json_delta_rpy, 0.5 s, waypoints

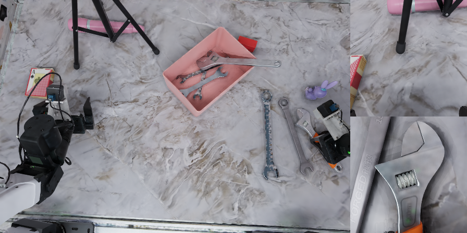R 287 -395 20, 31 24 -92, 51 -86 -5, 23. L 350 292 69, 88 9 -46, 4 -99 -13, 93. Camera 138 -12 732, 26 2 -96, 5 -100 -1

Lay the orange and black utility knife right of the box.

{"right": {"position": {"x": 15.8, "y": -11.1, "z": -2.5}, "rotation": {"roll": -3.0, "pitch": -4.2, "yaw": -0.8}, "grip": 0.00}, "left": {"position": {"x": 0.1, "y": 0.0, "z": 0.2}}}
